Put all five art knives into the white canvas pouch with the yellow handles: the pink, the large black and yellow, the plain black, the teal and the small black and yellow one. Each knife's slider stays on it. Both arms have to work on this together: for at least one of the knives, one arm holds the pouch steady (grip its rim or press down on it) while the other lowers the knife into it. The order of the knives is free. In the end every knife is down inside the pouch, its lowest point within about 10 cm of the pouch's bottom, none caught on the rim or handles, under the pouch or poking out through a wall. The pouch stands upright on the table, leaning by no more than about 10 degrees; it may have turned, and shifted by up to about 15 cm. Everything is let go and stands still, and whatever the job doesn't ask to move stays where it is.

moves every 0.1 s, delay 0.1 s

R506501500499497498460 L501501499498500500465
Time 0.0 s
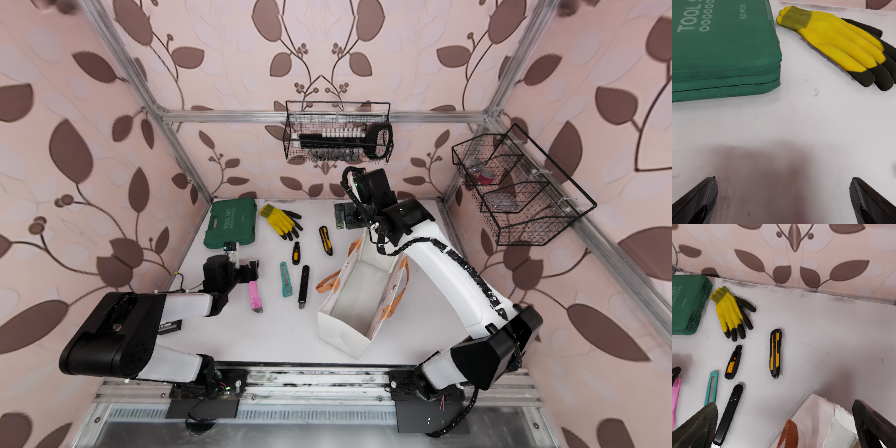C550 R509623369473568569596512526093 L411688365502558582600495501094

R511503500497494495460 L502501499496499499465
R526507497493484489471 L503501496490497498482
R536509493490475484491 L505497496486496497500
R545510490487465480495 L507493493480493496500
R548513485485458478500 L507495486473491496500
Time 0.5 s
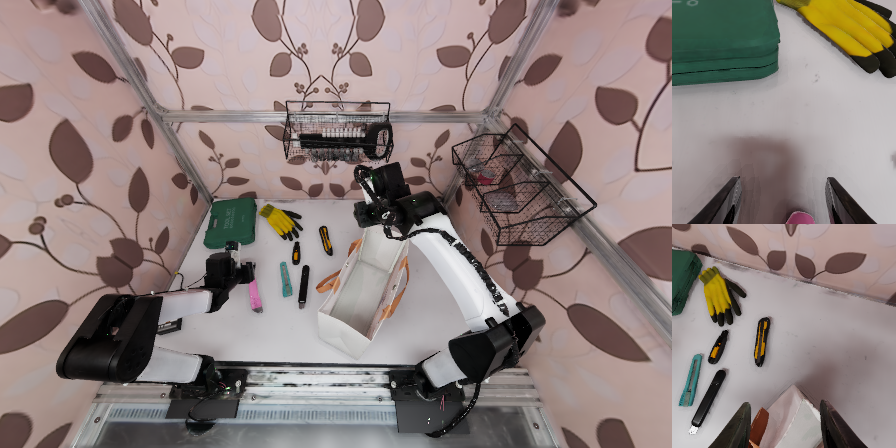C550 R520625370474574561593504536046 L412689364502566575600493503059

R545519481483455478500 L507501476465489495500
R542524477482454479500 L507506468459488495500
R533526475483458481500 L507508460454486495500
R528525475485463482500 L508511454449486495500
R518519476488471487500 L508510450448486494500
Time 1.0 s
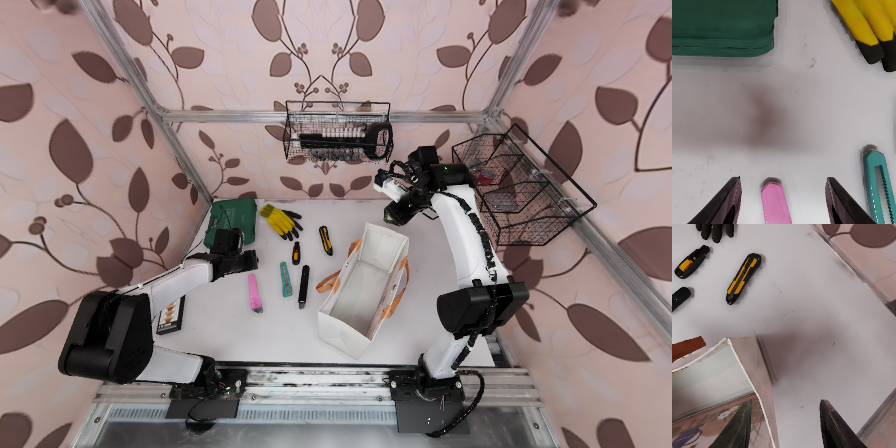C550 R540631371475590536569491572046 L417684362501588547598490516059

R512512481491478490500 L507505449449486494500
R507506486494486494500 L507501451455488494500
R505502489496492496500 L507497454460490495500
R503501491497496498500 L505496460468492496500
R503500492497498499500 L504495468475494497500
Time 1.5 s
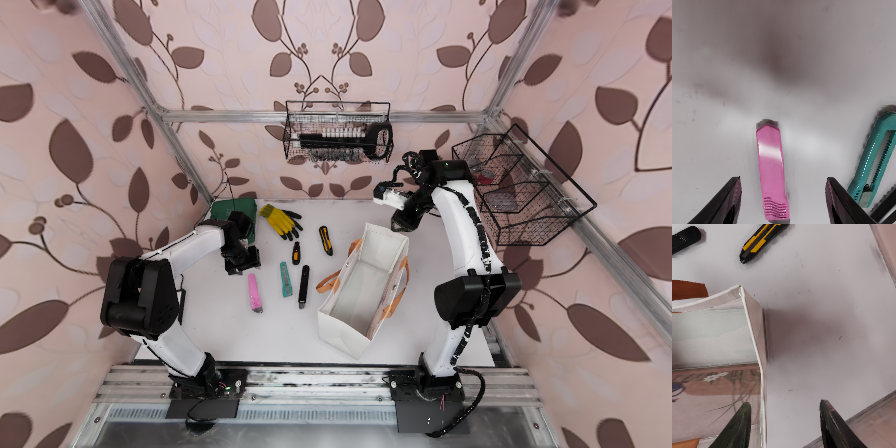C550 R543635367477594524551490586046 L420685353504600501595495532059

R502500493497499499500 L501496475483495498500
R502500493497499499500 L500497481488496499500
R502500494 L499498486492497500500
R501500496 L498498490494498500500
L498499492495498500500
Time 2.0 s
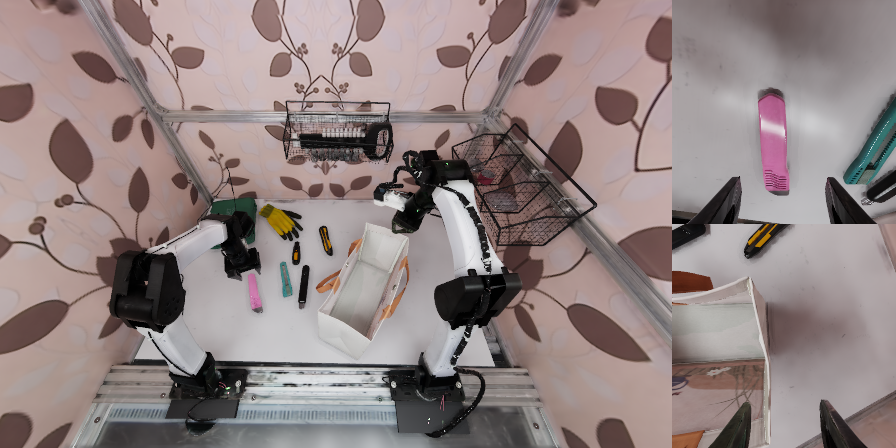C550 R544635366478595522549491587046 L421684348507599488594498535059

L498499492495498500500
L498499494495498500500
L499499496497498500500
L500500498
hold
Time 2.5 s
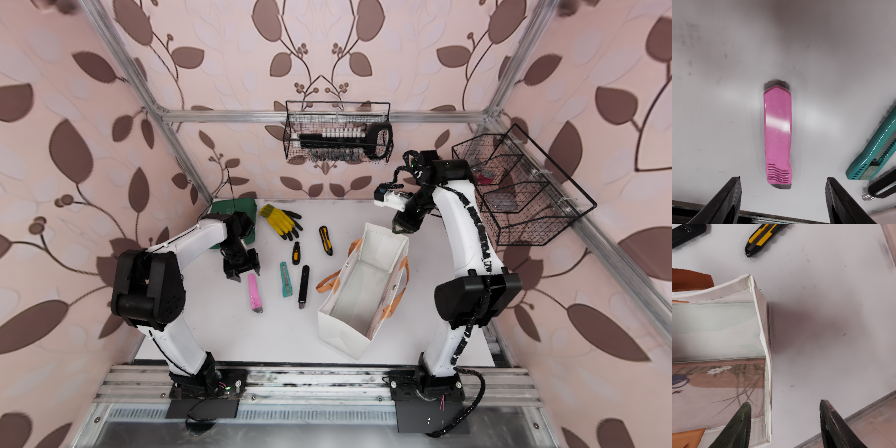C550 R544635365478595522549492587046 L421684347507598484593499537059

hold
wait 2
R496505497498501500500 L500503500
R491510493497501500500 L500505500501501500500
R491521492493501500500 L500512500502502500500
R491530491491501500500 L500518499
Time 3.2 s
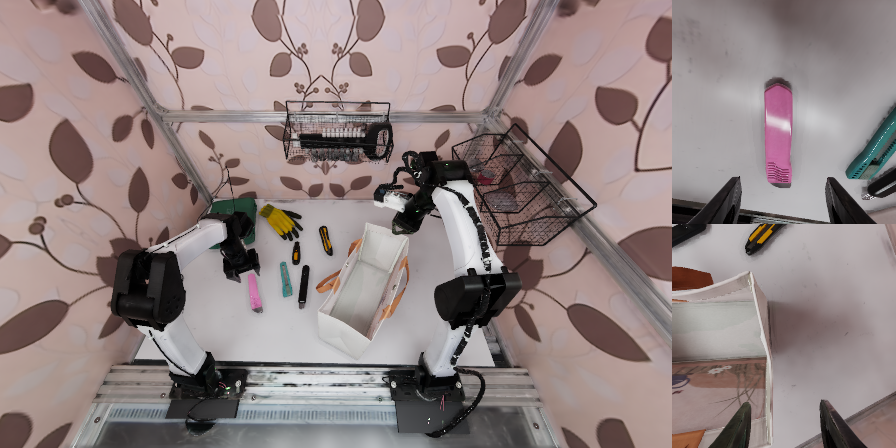C550 R544638365479596519550494587046 L421684346507598484593500537059

R493523494494500500500 L500524497502502500500
R494518497496500500500 L500527499502503500500
R495509500 L501529500502503500500
R495505500 L501529501502503500500
R496505499499500500474 L501527501502503500500
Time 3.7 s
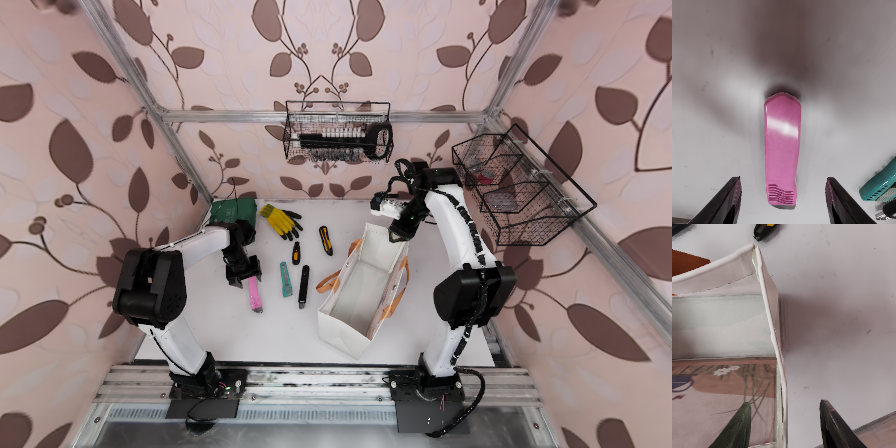C550 R543644363479597513550499587046 L420692344507598483593500537059

R496505498498500500474 L501524501502503500500
R496505498498500500466 L501518501502503500500
R495505498498500501479 L501514500501503500500
R496505498499500501493 L500510500
R497505498 L500507499
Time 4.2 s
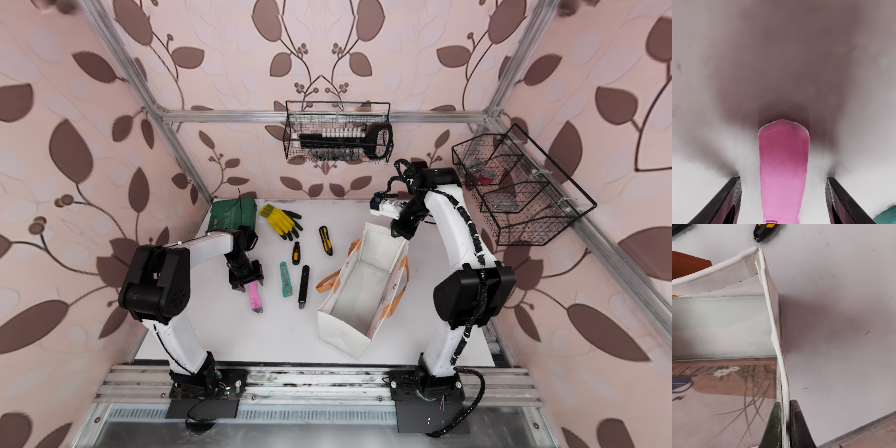C550 R542644363479597513549499587003 L420698344507598483593500537059

R497506498 L500506498
R497507498 L500506498
R497507498 L500506498500503501478
R497507498 L500506498500503501478
R497507498 L500506498500503500488
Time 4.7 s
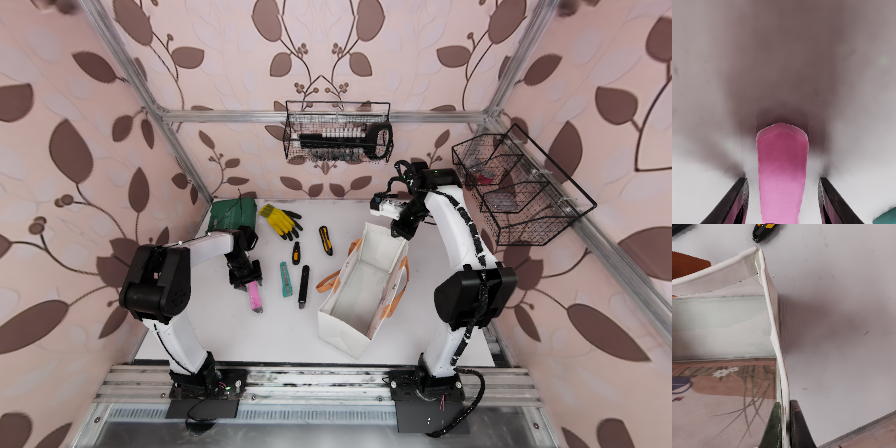C550 R542644363479597514550498587003 L420699344507598483593500537043

R497507498 L500506498
R497507498 L500506498
R497507498 L501506498
R497507498 L501506498500502501462
R497507498 L500506498500501501462
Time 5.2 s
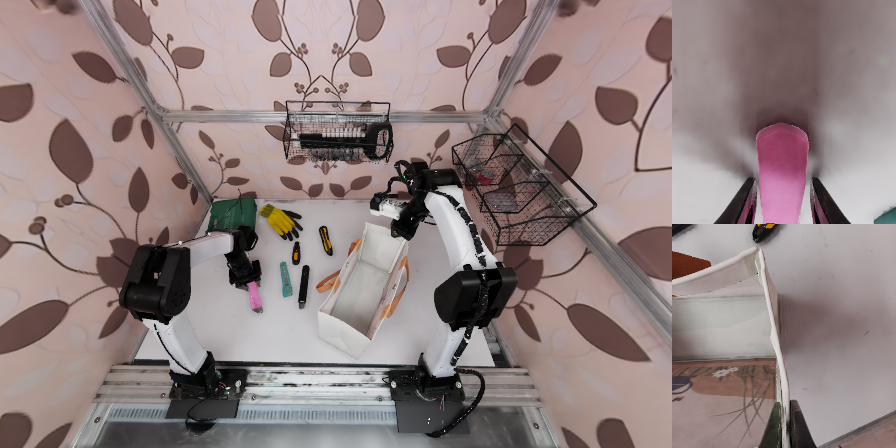C550 R542644363479597514550498587003 L420699344507598483593500537033

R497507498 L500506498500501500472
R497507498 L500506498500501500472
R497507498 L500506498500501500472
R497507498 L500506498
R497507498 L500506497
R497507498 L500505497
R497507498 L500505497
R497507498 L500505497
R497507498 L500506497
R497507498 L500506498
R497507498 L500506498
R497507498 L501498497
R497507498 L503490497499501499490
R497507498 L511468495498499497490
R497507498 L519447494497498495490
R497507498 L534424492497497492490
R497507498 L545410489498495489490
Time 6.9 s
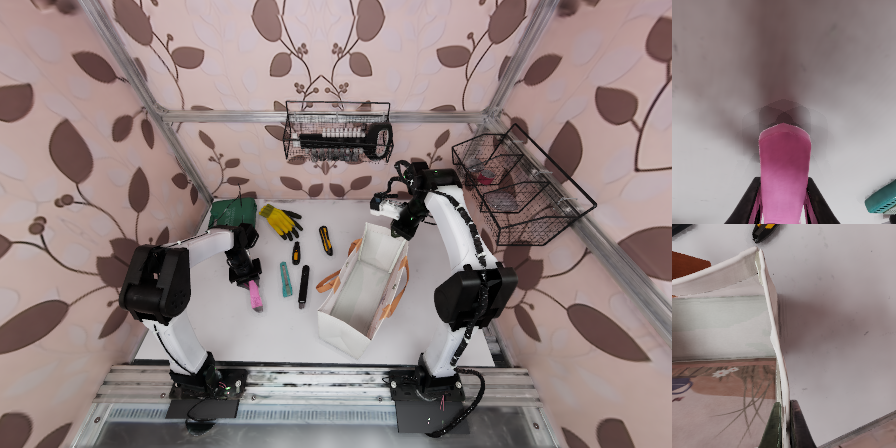C550 R542644363479597514550498587003 L423692344509598481593499537028

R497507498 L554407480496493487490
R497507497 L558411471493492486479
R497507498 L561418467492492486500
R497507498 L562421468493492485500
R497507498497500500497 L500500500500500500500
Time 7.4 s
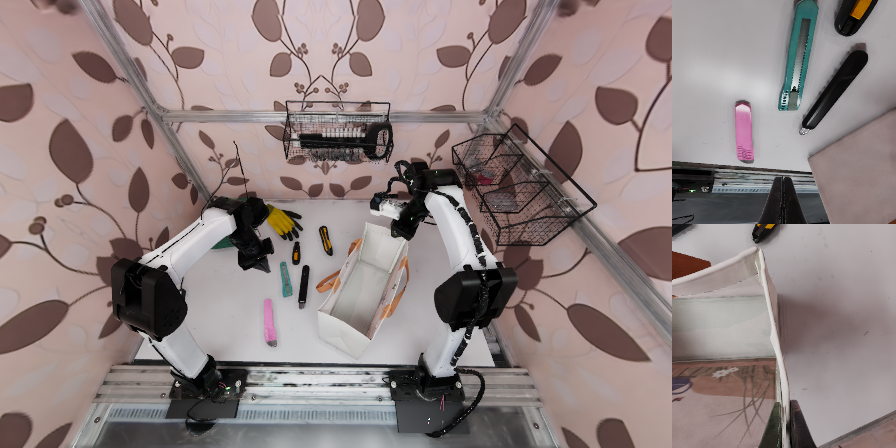C550 R542644363479597514550498587003 L445661342525595482591484539000

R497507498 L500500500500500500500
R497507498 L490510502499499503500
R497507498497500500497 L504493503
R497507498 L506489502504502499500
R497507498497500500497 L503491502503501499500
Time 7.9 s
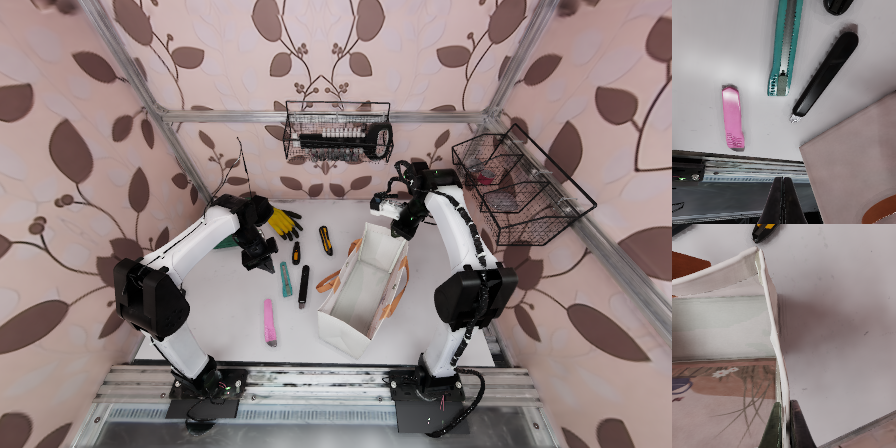C550 R542644363479597514550498587003 L447661341526594479590484540000

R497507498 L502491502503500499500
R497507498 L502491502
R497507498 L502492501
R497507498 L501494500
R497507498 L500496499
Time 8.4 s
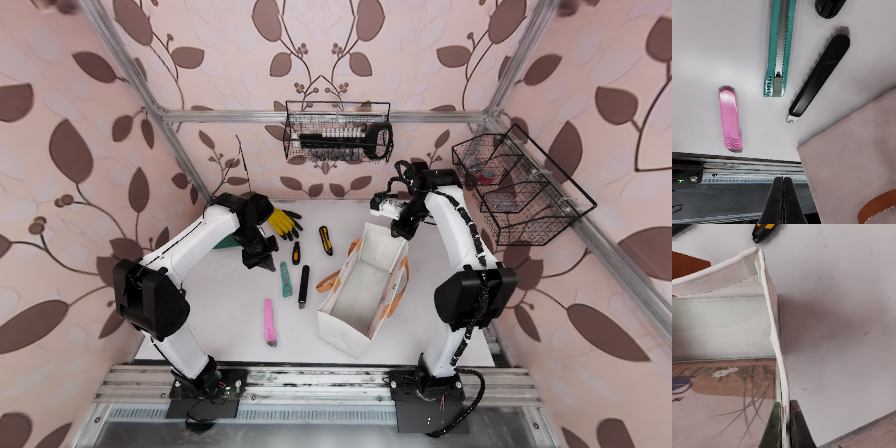C550 R542644363479597514550498587003 L448660342527594481590482540000

R497507498497500500497 L499497498
R497507498497500500497 L499497498
R497507498497500500497 L499497499
R497507498 L500498499
R497507498
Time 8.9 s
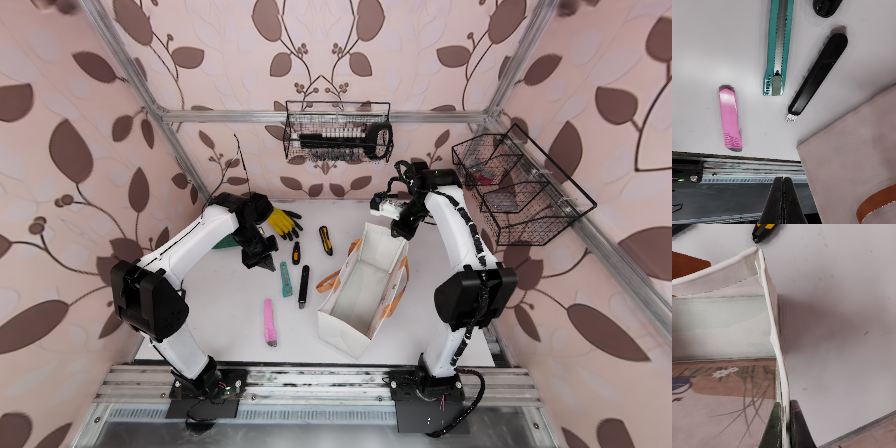C550 R542644363479597514550498587003 L448659341527595482590482539000

R497507498
R497507498497500500497
R497507498497500500497 L498505495501501502540
R497507498 L497509489502502504540
R497507498 L491522473506503510540
R497507498497500500497 L486534461509505515522
R497507498497500500497 L483544455513506517514
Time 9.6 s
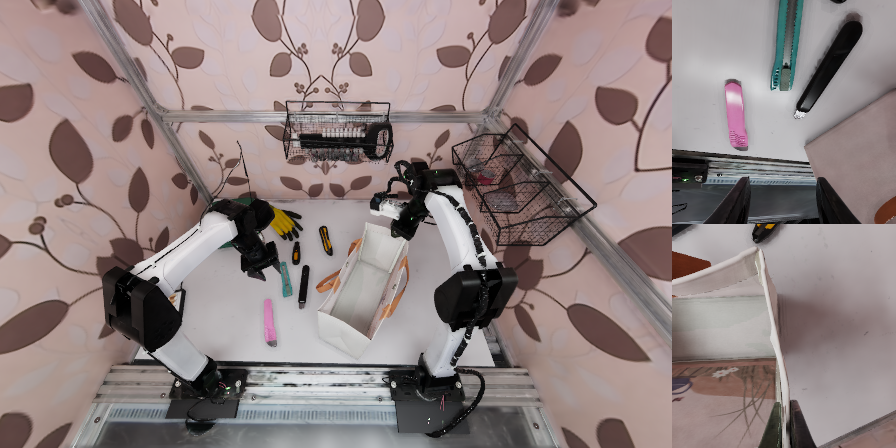C550 R542644363479597514550498587003 L447662334522596482592486536051

R497507498 L482548460516506517500
R497507498497500500497 L484547474516505514500
R497507498497500500497 L488544485514504510500
R497507498497500500497 L493534499511502506500
R497507498497500500497 L496526504509501504500
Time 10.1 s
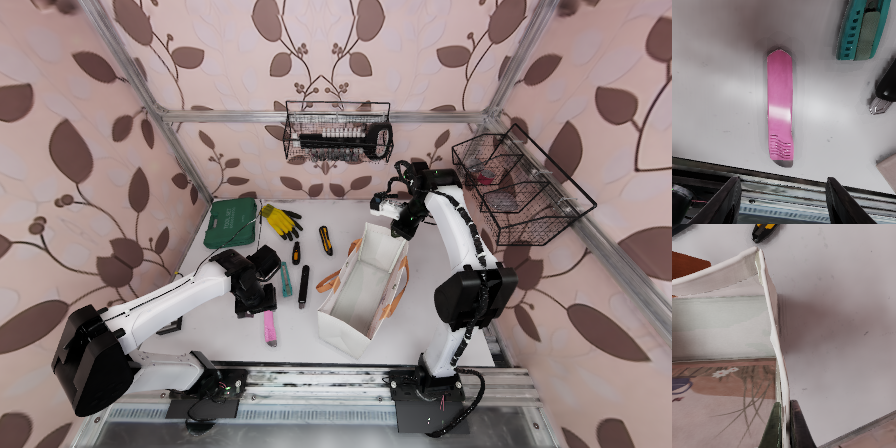C550 R542644363479597514550498587003 L441678314502600492597500525059

R497507498497500500497 L499515508507500502500
R497507498497500500497 L499509507505500501500
R497507498 L499506506503500501500
R497507498 L497506503
R497507498497500500497 L497506502
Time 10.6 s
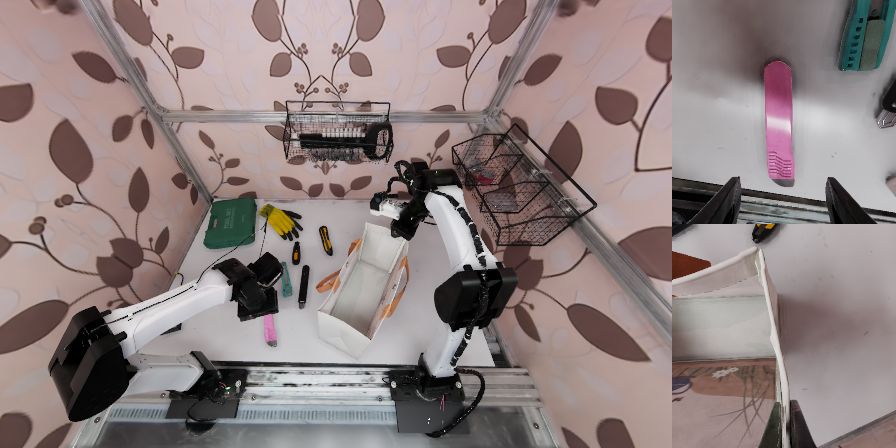C550 R542644363479597514550498587003 L441682315502600498597499524059

R497507498497500500497 L496506501
R497507498497500500497 L497506501
R497507498 L497504500
R497507498497500500497 L499503501
R497507498497500500497 L499502500
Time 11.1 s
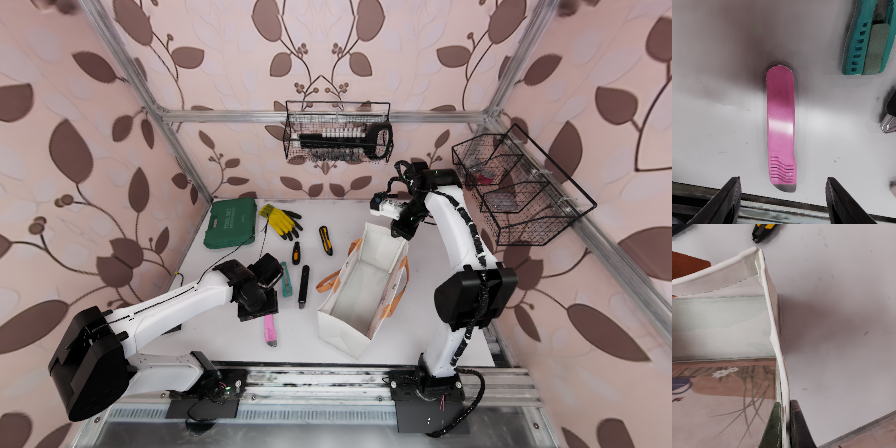C550 R542644363479597514550498587003 L440683316501600500597500524059

R497507498497500500497
R497507497497500500497
R497507498497500500497
R497507498497500500497
R497507498497500500497
R497507498497500500497
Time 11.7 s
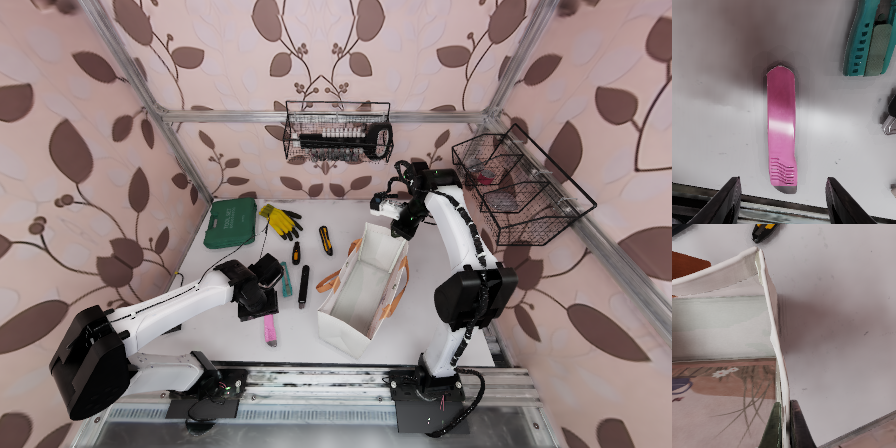C550 R542644363479597514550498587003 L440683316500600499597500524060

R497507498497500500497
R497507498497500500497 L501502501
R497507498497500500497 L501505502501500499500
R497507498 L501512503
R497507498497500500497 L502517504502499498500
R497507498497500500497 L502522505502499498500
R497507498497500500497 L503525506503499498500
R497507497497500500497 L503526506503499498500
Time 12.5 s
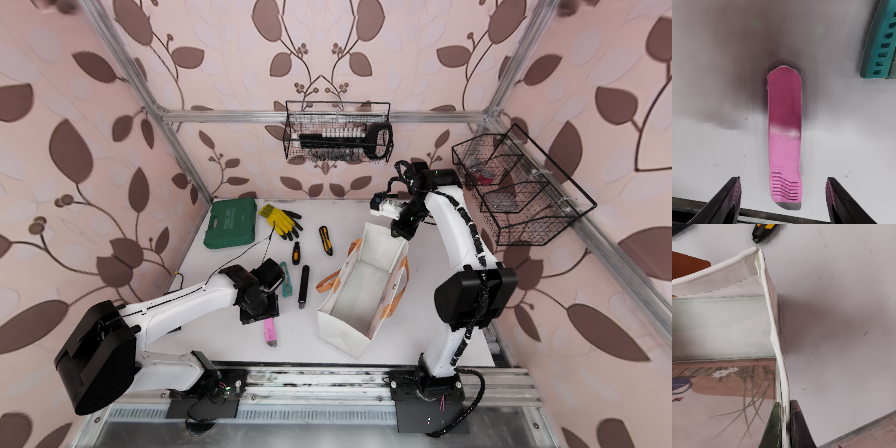C550 R542644363479597514550498587003 L440690315499600499597501524060

R497507498 L503526506503499498500
R497507498497500500497 L502521506502499498500
R497507498497500500497 L502515504501499499500
R497507498 L502507505
R497507498 L502503505
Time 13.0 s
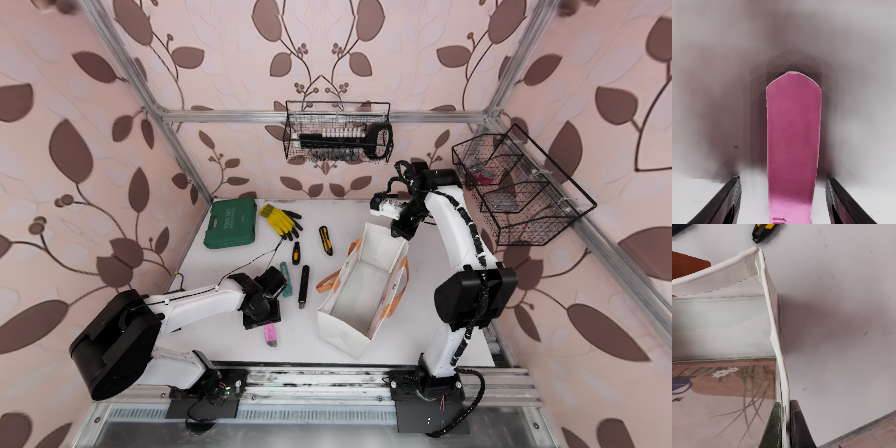C550 R542644363479597514550498587003 L439699314499600498597502524060

R497507498497500500497 L502503504
R497507498497500500497 L502503504
R497507498497500500497 L502503504501500499478
R497507498497500500497 L502503504501500499478
R497507498497500500497 L500502503501500499488
R497507498497500500497 L498502500
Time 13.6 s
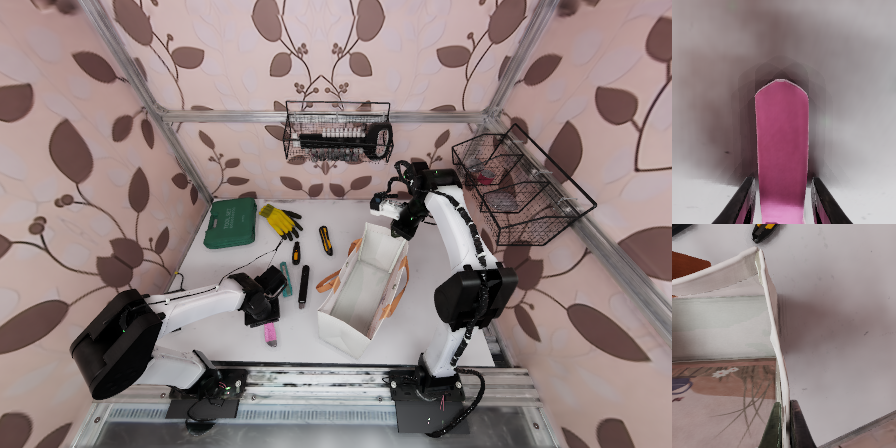C550 R542644363479597514550498587003 L440699315500600499597500524039

R497507498497500500497 L497502499
R497507498497500500497 L497502499
R497507498497500500497 L498502499500500501461
R497507498497500500497 L498502499500500501461
R497507497497500500497 L498502499499500500471
R497507498497500500497 L498502499499500500471
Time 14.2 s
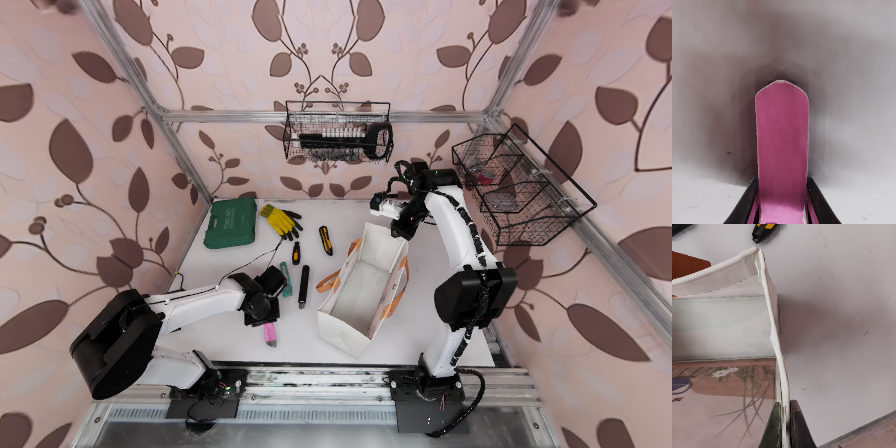C550 R542644363479597514550498587003 L440699315500600499597500524029

R497507498497500500497 L498502499499500500471
R497507497497500500497 L498502499
R497507498497500500497 L498502499
R497507498497500500497 L498502499
R497507498497500500497 L498502499
R497507498497500500497 L498502499
R497507498497500500497 L498502499
R497507498497500500497 L498502499
R497507498497500500497 L498502499
R497507498497500500497 L499496499
R497507498 L500489498
R497507498497500500497 L504470498499501500490
R497507498497500500497 L508451499499502499490
R497507498 L518427502499504496490
R497507498497500500497 L525414500499507495490
R497507498 L530412493496510494490
R497507498497500500497 L531415486494512495490
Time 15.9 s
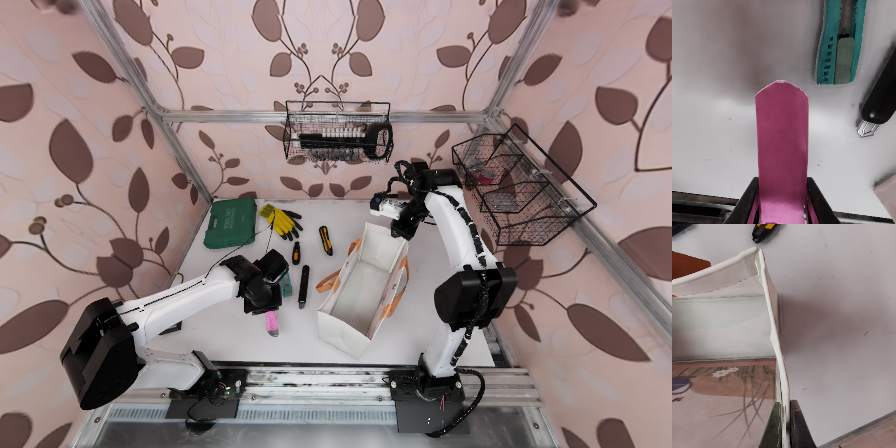C550 R542644363479597514550498587003 L446679320504600501598496521029

R497507498497500500497 L533419483493513494490
R497507498497500500497 L537424483493514493490
R497507498497500500497 L543429484495515491490
R497507498497500500497 L548432485497516489490
R497507498497500500497 L555439488502516488490
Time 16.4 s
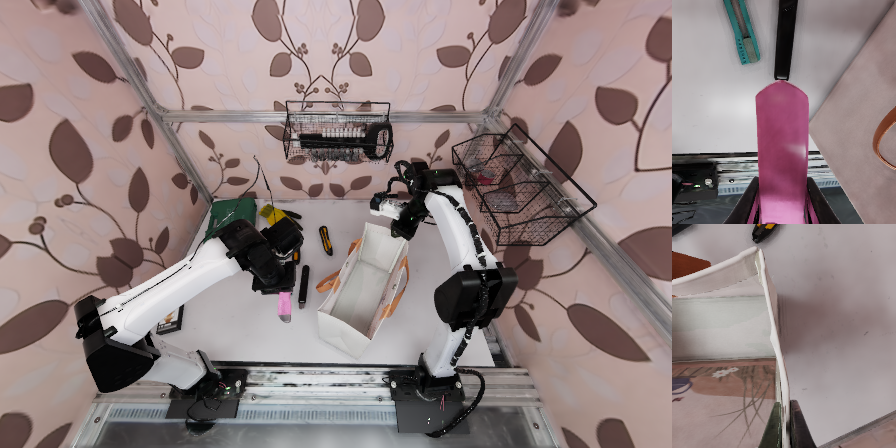C550 R542644363479597514550498587003 L464648321515599501599485505029

R497507497497500500497 L561445490505515487490
R497507498497500500497 L568456493511515489490
R497507498497500500497 L573465496517515491490
R497507498 L574478500525516495490
R497507498497500500497 L571487505533516499490
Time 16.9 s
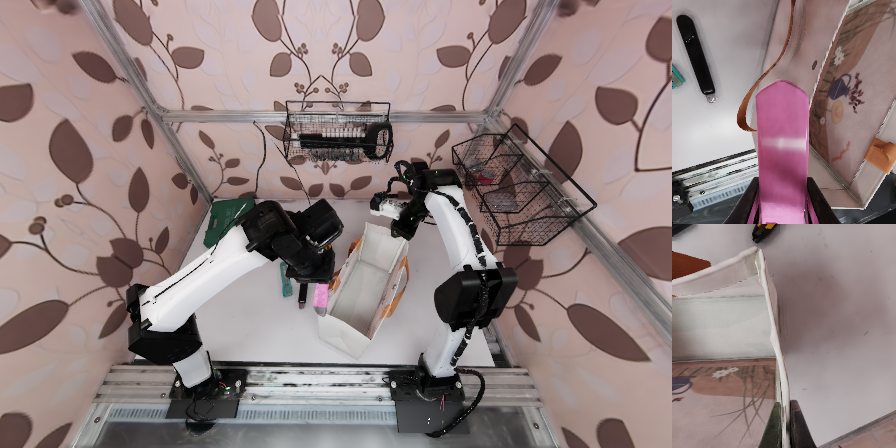C550 R542644363479597514550498587003 L492631319529595509594473480029

R497507498497500500497 L558492509534515501490
R497507498497500500497 L547492513533513502490
R497507498497500500497 L531488515527509500490
R497507498 L522484513522507498490
R497507498497500500497 L513481510515504496490
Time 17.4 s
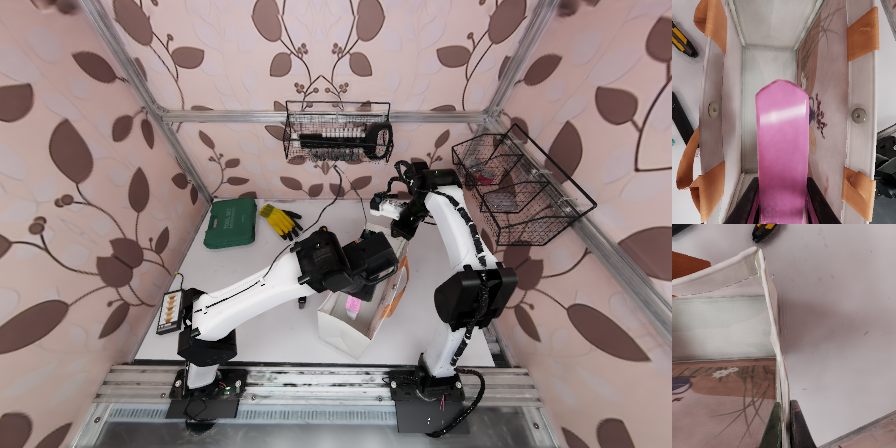C550 R542644363479597514550498587003 L512634320527590533589490455029

R497507498 L509482507510503496490
R497507498497500500497 L507485502506502496490
R497507498497500500497 L507486500505502496490
R497507498497500500497 L507486499504502495490
R497507497497500500497 L507487499503502495490
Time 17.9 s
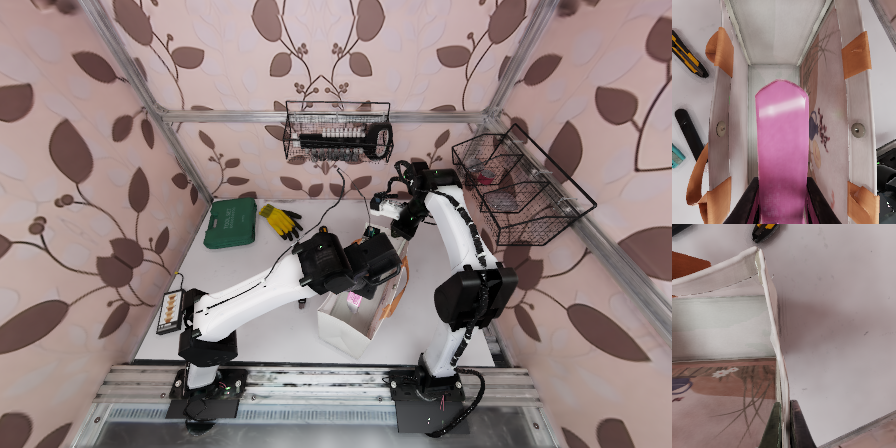C550 R542644363479597514550498587003 L513633322527588540588494453029

R497507498 L507488499503501496490
R497507498497500500497 L504489499502501496490
R497507498497500500497 L502493500
R497507497497500500497
R497507498497500500497 L498501499
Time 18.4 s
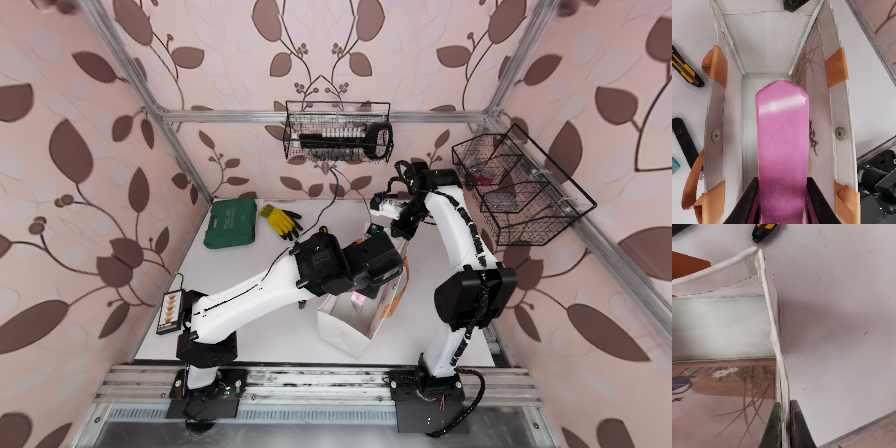C550 R542644363479597514550498587003 L515630322532585542587491451029

R497507498497500500497 L498501499
R497507498497500500497 L498501499
R497507498497500500497 L498500499
R497507498497500500497 L498499500
R497507498497500500497 L498498500
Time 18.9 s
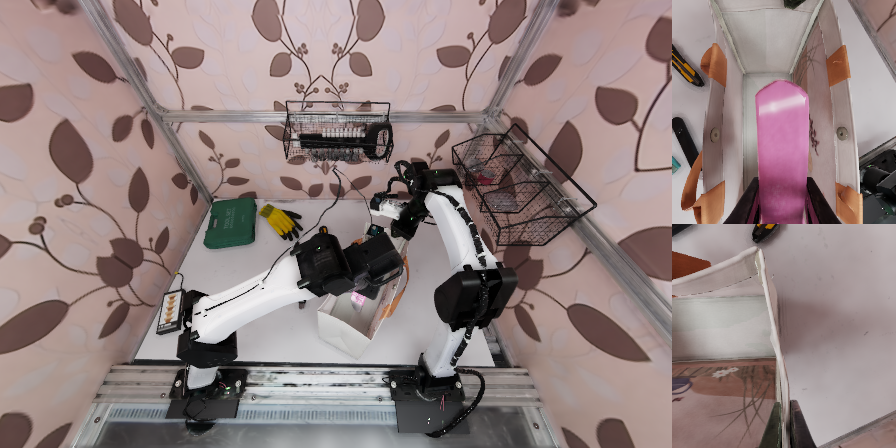C550 R542644363479597514550498587003 L515631322531585542587492451029

R497507498 L499496500
R497507498497500500497 L499496500
R497507498497500500497 L499496500
R497507498497500500497 L499496499
R497507498497500500497 L499496499
R497507498497500500497 L499497499
R497507498497500500497 L499497500
R497507498497500500497 L499497500
R497507498497500500497
R497507498497500500497
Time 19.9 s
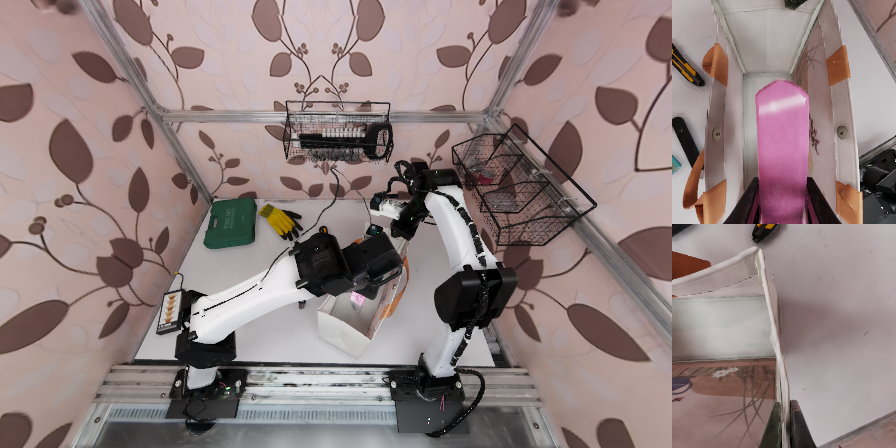C550 R542644363479597514550498587003 L515630322531585542587492451029

R497507498497500500497
R497507498497500500497
R497507498497500500497 L501508501498499501490
R497507498497500500497 L503515503496498502490
R497507498 L508537505490498505490
R497507498497500500497 L512558507485498508490
R497507498497500500497 L516583512481499511490
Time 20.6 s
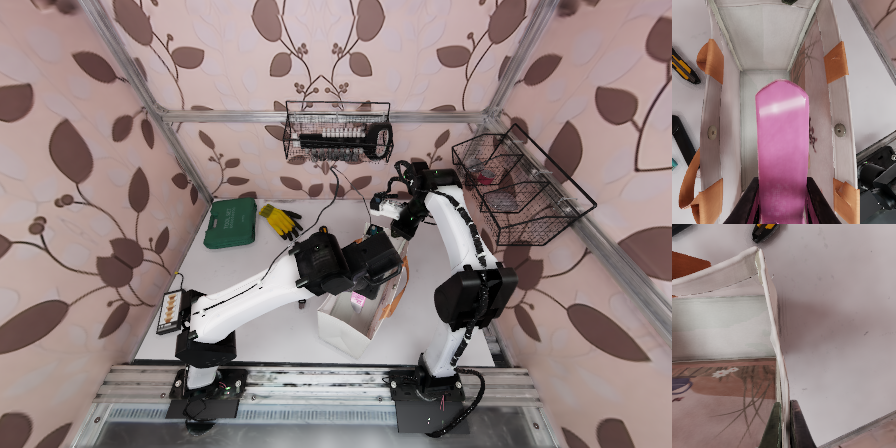C550 R542644363479597514550498587003 L516632322532587538587490451029

R497507498497500500497 L519600514478500513490
R497507498497500500497 L518602514478501512490
R497507498497500500497 L516596514480502510490
R497507498 L511586512483503508490
R497507498497500500497 L507578511485503506490
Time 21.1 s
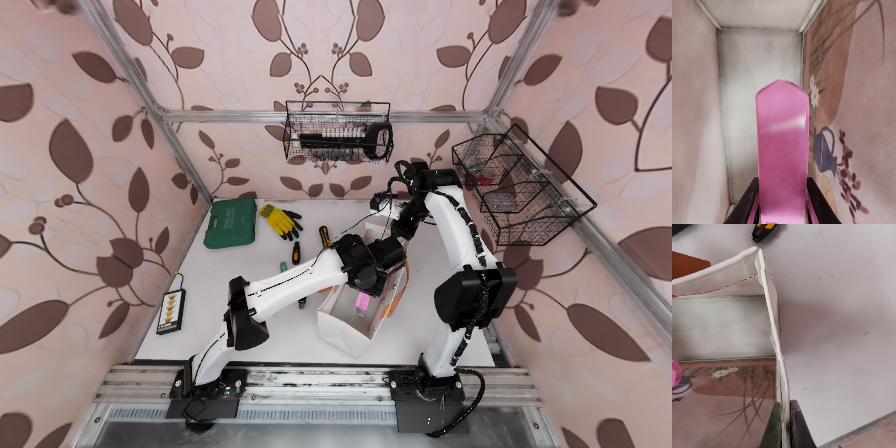C550 R542644363479597514550498587003 L521662328519597517589490455029

R497507498497500500497 L503573510487503505490
R497507498497500500497 L500573509489502506490
R497507498497500500497 L498570506491502506490
R497507498497500500497 L497566504493502506490
R497507498497500500497 L496554501494502506490
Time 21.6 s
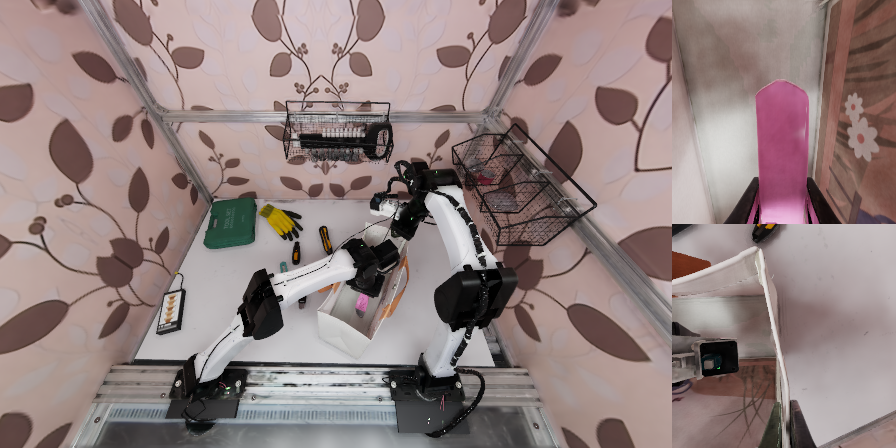C550 R542644363479597514550498587003 L522682333516599506588489455029

R497507498497500500497 L496544501495502505490
R497507498497500500497 L495534500496501504490
R497507497497500500497 L494529499496500504490
R497507498497500500497 L492527497496500505490
R497507498497500500497 L493524497496500505490
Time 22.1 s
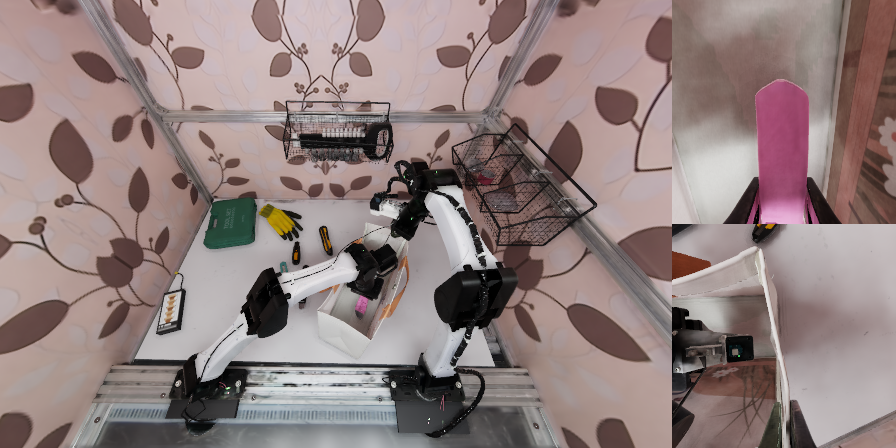C550 R542644363479597514550498587003 L522689334515599504588488454029

R497507498497500500497 L492524497496500505490
R497507498497500500497 L492524497496500505490
R497507498497500500497 L492523498497500505490
R497507497497500500497 L493518498497500505490
R497507498 L496510498
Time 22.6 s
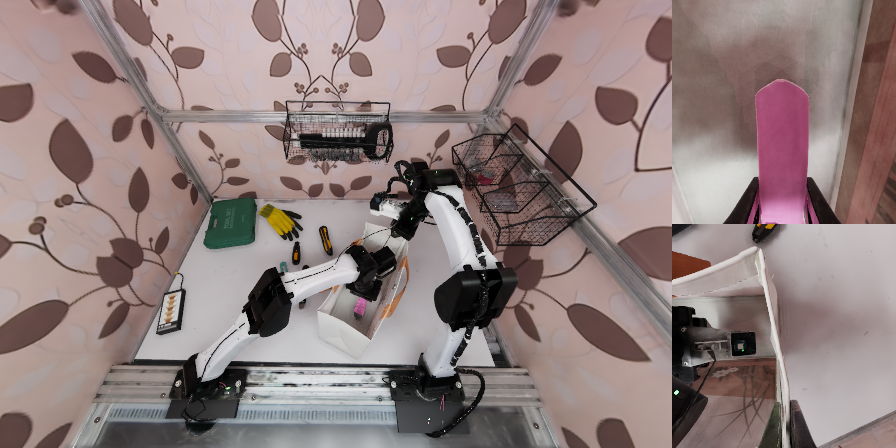C550 R542644363479597514550498587003 L521694334513599502588490454029

R497507498497500500497 L499501499
R498507498 L500495500
R498507498497500500497 L500495500
R497507497 L501495500
R498507498 L502495501
